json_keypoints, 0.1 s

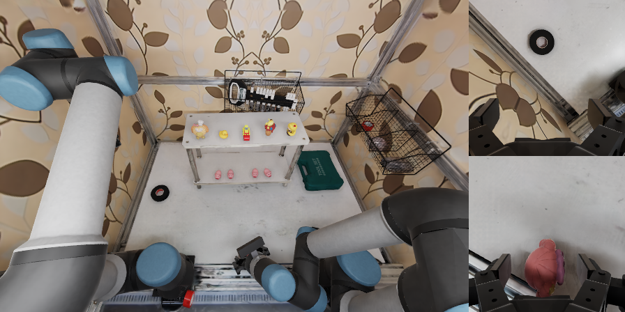R 65 30 49, 44 25 -86, 48 -88 -1, 64. L 322 483 439, -1 0 -100, -68 -73 1, 85. Camera -132 81 880, 65 -1 -76, 0 -100 1
{"right": {"points": [12.2, 0.7, 153.0, 44.9, 67.2, 49.6, 85.2, -6.8, 49.2]}, "left": {"points": [323.2, 482.8, 558.7, 285.9, 444.2, 439.3, 357.6, 520.9, 438.2]}}

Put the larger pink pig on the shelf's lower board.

{"right": {"points": [12.3, 0.7, 152.9, 45.9, 65.4, 49.5, 84.3, -5.2, 49.0]}}
